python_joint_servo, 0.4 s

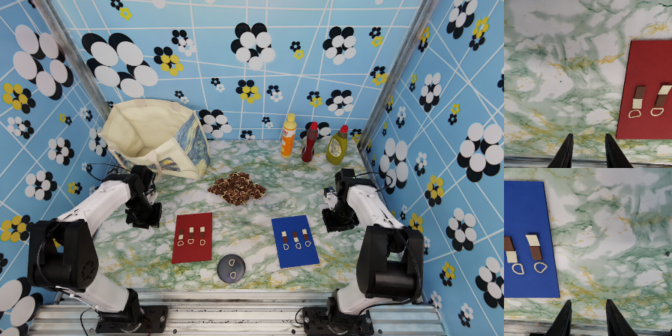R joints -5 89 62 -62 0 -13, 261 -331 92, 0 0 -100, 13 -99 0, 32. L joints -2 92 65 -63 0 -7, 273 296 94, -1 0 -100, 10 -100 0, 31. Camera -120 -60 886, 63 1 -77, 1 -100 -1
right.servo_j([-0.092, 1.555, 1.077, -1.087, -0.003, -0.225])
right.gripper.move(0.032)
left.servo_j([-0.043, 1.597, 1.127, -1.099, 0.001, -0.129])
left.gripper.move(0.031)

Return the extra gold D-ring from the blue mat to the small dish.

right.servo_j([-0.095, 1.555, 1.080, -1.095, -0.003, -0.228])
left.gripper.move(0.032)
